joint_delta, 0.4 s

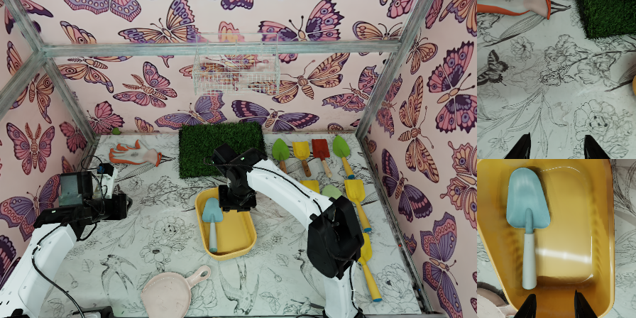R joints 40 112 101 -69 -5 36, 308 -28 135, 7 17 -98, 8 -98 -17, 32. L joints 5 67 50 -35 12 5, 320 295 163, 62 -17 -76, -11 -99 13, 46. Camera -107 -40 888, 63 -1 -78, -2 -100 0

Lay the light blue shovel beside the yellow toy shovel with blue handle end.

R532587583533485552501 L500500500500500500499
